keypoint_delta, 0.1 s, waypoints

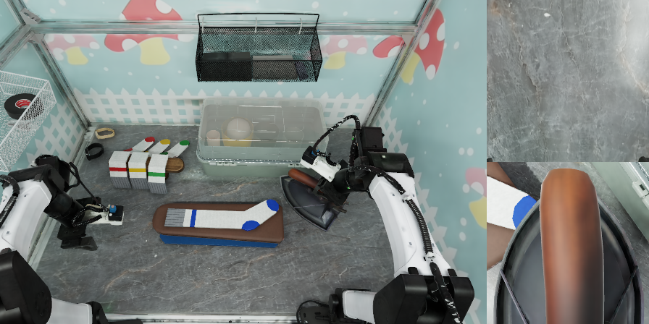R 216 654 417, -35 86 36, 60 -9 80, 28. L -381 735 323, 17 98 0, 9 -1 -100, 84. Camera 871, 1 79 61, 100 -2 0

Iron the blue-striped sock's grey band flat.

R560524507526501528500510475 L500500500499500505499500496
